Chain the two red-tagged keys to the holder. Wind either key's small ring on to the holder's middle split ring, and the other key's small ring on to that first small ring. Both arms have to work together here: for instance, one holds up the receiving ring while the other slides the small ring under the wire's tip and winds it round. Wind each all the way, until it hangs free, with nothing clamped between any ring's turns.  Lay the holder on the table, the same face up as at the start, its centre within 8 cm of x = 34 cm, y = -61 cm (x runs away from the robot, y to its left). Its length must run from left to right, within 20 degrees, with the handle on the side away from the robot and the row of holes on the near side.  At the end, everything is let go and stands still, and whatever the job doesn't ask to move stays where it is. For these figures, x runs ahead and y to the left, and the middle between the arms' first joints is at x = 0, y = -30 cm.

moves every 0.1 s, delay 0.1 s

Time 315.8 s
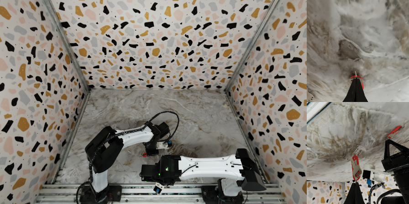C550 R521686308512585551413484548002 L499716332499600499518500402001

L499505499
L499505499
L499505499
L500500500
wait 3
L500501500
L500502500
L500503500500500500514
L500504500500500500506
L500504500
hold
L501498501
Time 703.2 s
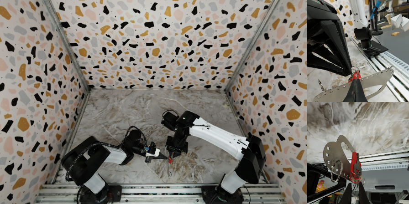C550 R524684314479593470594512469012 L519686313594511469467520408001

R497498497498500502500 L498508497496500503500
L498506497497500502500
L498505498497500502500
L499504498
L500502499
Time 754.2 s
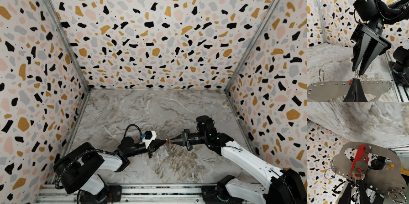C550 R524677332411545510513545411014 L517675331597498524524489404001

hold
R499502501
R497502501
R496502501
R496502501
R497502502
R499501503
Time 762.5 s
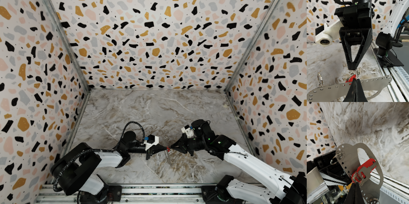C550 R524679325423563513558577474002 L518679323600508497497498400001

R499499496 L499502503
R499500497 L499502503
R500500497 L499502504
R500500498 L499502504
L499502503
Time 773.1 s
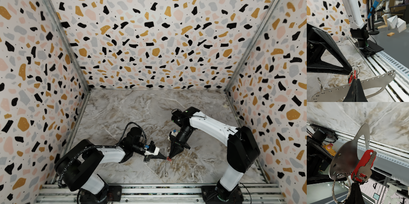C550 R522684313452564440587545478002 L518685312593513464463516409001

R504502499502505485500 L502502498495499497500
R504502499502505485500 L502502498495499498500
R504501499502505485500 L502502499494499498500
R504501500502505485500 L502502499494499499500
R504502500502505485500 L502503498493499499500
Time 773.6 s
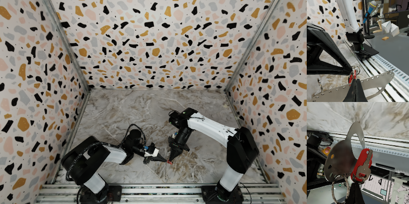C550 R522683310457566438590532472002 L518685309591508459458514410001

R504502500501505485500 L502504498493499500500
R504503500501505485500 L502505498492499500500
R503503502502504488500 L502505500493497501500
R503504504503502491500 L501505502494496502500
R503504506504501494500 L501505504494495503500
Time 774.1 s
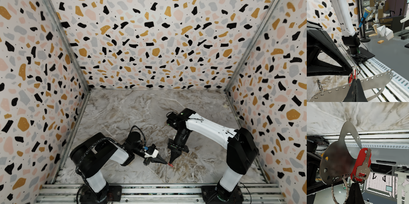C550 R522683307463568436592520467002 L518684307589503454454513412001

R503505507505501495500 L501506505494495503500
R503506508505501495500 L501507505494495503500
R503506508505500495500 L501507505494494503500
R503506508505500496500 L501507505495494504500
R503506508505500496500 L501507505495494504500
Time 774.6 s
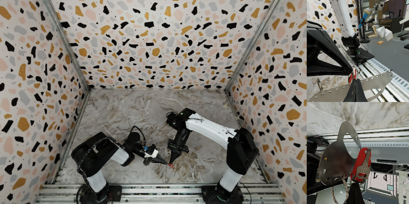C550 R522682307463568436592518466002 L518684306589502454454513412001

R503506508505500496500 L501508506495494504500
R503506508505500496500 L501508506494494504500
R503506508505500496500 L500507504494494504500
R503506508505500496500 L499507503495494504500
R503506508505500496500 L499506502495494504500
R503506508505500496500 L498506501495494504500
R503506508505500496500 L497506500494495504500
R504507508505500496500 L497506500494495504500
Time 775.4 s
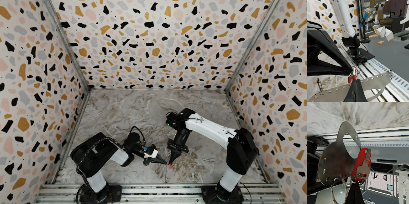C550 R522682307463568436592518466002 L518684306589502455455513412001

R504507507505500496500 L497506499494496504500
R503506506504500497500 L497505499494497504500
R503505505504500498500 L497505498495498504500
R503505505503499498500 L497504497495498503500
R503504504503499499500 L496504496495499503500
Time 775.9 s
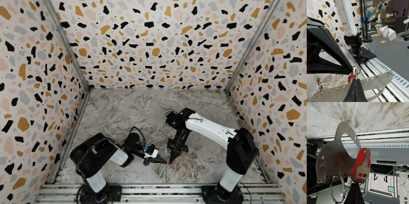C550 R522683308465570438593516466002 L518685307591503458458511410001

R503504503 L496503496496500502500
R502502502 L497501494497502501500
R502502501 L497500494498503500500
R502501500 L497500494499503500500
R502501500 L497499494500503500500
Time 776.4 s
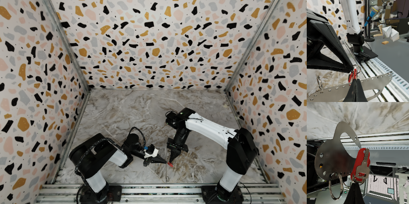C550 R522683309465571439593517467002 L518686308592504462461506408001

R503501500 L498499494501503500500
R503501500 L498499495501503499500
R502501500 L499499495501503499500
R503501500 L499499496501503499500
R503501500 L499500496501503499500
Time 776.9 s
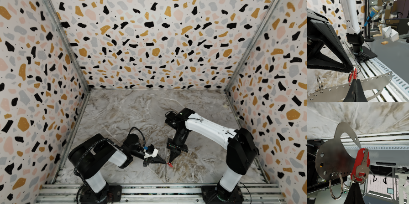C550 R522683308465571439593517467002 L517686308592504461461506408001

R503501500 L499500496501503499500
R502501500 L499500496501503499500
R502501500 L499500497501503499500
R502502500 L499500497
R502502500 L499500497
R502501500 L499500497
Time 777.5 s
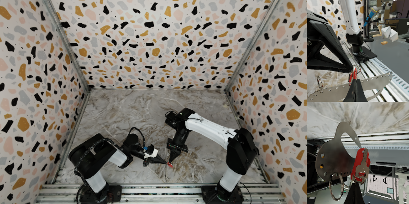C550 R522683308465571439593517467002 L517685307592504461461507408001

R502501500 L499500498
R502501500
R502502500
R502502500
R502502500 L500501498
R502502500 L500501497
R502502500 L500501497
R502501500 L500501497
R502501500 L500501497
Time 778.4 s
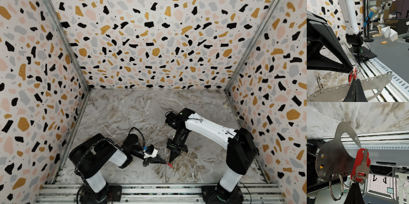C550 R522683308465571438593518467002 L517685307592503460460507409001

R502501500 L501502496
R502501500 L500502496
R502501500 L500502497
R502501500 L500501497
R502501500 L500501497
R502501500 L500501497
R502501500 L500501497
R502501500 L500501497
R502501500 L500501497
R502501500 L500501497499495501500
R502501500 L500501497499489501500
L500501498499484501500
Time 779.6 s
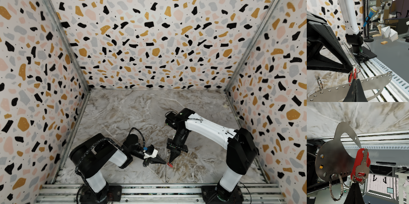C550 R522683308465570438593517467002 L517686307592503462461508408001

R501500502 L499500499498481501500
R502500503 L500500501498480501500
R502500503 L500500503497479501500
R502500503 L500500505497484501500
R502500503 L500500507497489501500
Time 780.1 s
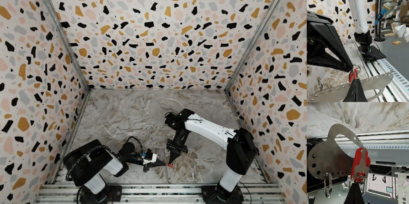C550 R522683307465570438593517468002 L517686306598504480480510403001

R502500504 L500501508497493501500
R502500504 L500501509497494501500
R502500503 L501501509497494501500
R502500503 L502501509497494501500
R502500503 L503501509497494501500
R502500503 L504501509497494501500
R502500503 L503501509497494501500
R501500503 L503500509497494500500
R501500502 L503500509497494500500
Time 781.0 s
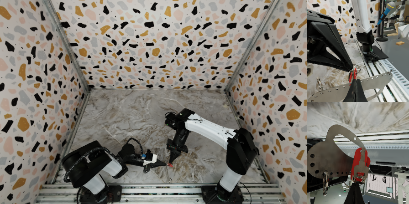C550 R522684307465570438593517468002 L517686306598504483483510402001

R501500502 L503500509497494500500
R501499502 L503500508497494501500
R501499502 L503500508497494501500
R501499502 L503500508497494501500
R500499502 L502500508498495501500
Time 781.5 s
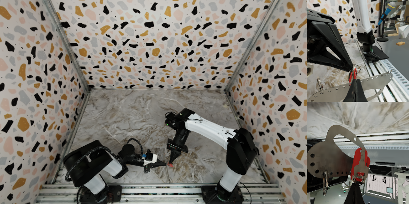C550 R522684308466571438593517468002 L517686306599504484484509402001

L501499507498496500500
L501499506499496500500
R499498499 L501499505500497500500
R499498499 L500498505
R498498499 L500498504
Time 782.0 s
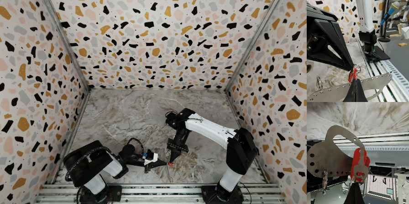C550 R523684309466572439593517468002 L518687307599505486486506401001

R498497498 L500497503
R498497498 L500498502
R498497498 L500498501
R499498498 L501498501
R499498498 L501498501
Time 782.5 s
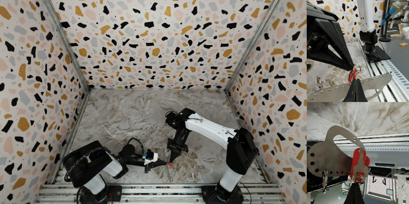C550 R523684309466572440593517468002 L518686307599505487487506401001

R499498498 L500498501
R499498498 L500498501
R499498498 L501498500
R499499498
R499499498
R499499498
R499499498
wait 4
L500499502
L501499503
L502499504
L502499505
L503499505
L504500505
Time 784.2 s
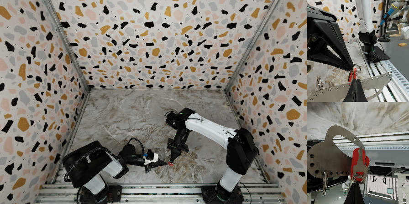C550 R523684308467572439593515468002 L518686306599505486485507401001

L504500505
L505500505
R498501501 L506500505
R498501501 L507500506
R498501502 L506500507
R498501502 L505500508
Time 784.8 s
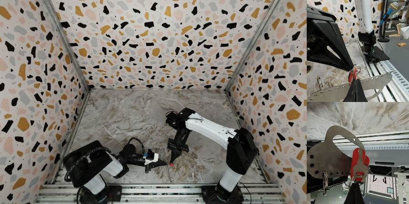C550 R524684308467572439593515467002 L519686306599504485485507401001

R497501502 L504500507
R497501502 L504500507
R497501502 L504500507
R497501501 L504500507
R497500501 L503500506
R497499500 L502499505
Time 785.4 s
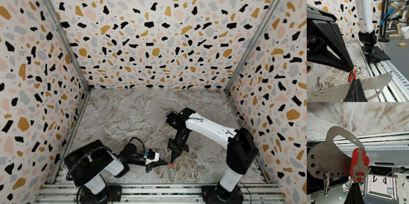C550 R524684309467572439593515467002 L519686307599505485485507401001

R497499499 L501499504
R497498499 L500499502
R497498499
R497498499
R497498499
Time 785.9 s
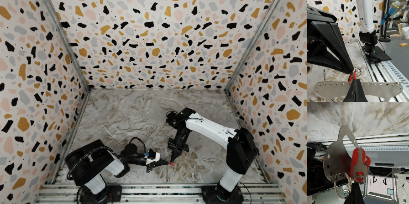C550 R524684309467573440593515467002 L520686307599505486485507401001

R497498498
R497498498
R497498498
R497498498
R497498498
R497498498
R497498498
R497498498
R497498498
R497498498
R497498498
R498498498
R497498498
R498498498
R498498498
R498498499
R498498498
R498499498
R498499499
R498499499
R498499499
R498499499
R498499499
R498499499
R498499499
R498499499
R498499499
R498499499
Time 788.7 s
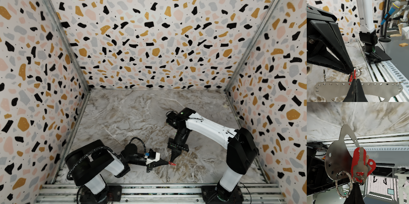C550 R523684309466572439593516467002 L520686307599505486485507401001

R499499499
R499499499
R499499499
hold
hold
hold
hold
hold
hold
hold
hold
L500499502
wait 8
L500499502
L500499502
hold
L500499502
L500499502
L500499502
L500499502
L500499502
L500499502
hold
L500499502
L500499502
L500499502
hold
L500499502
L500499502
L500499502
L500499502
L500499502
L500499502
L500499502
hold
L500499502
hold
L500499502
L500499502
L500499502
L500499502
L500499502
L500499502
L500499502
L500499502
L499499501
L498500500
L497501499
L496501498
L496501498
L495502496
L496502496
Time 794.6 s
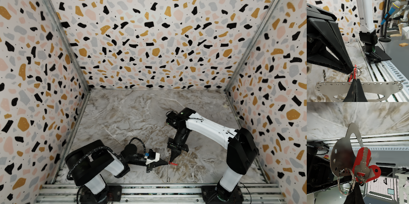C550 R523684309465572440593517467002 L520686307599505486486507401001

L496502496
R502501499 L497502496
R502501499 L497502496
R502501499 L497502496
R502501499 L497502496
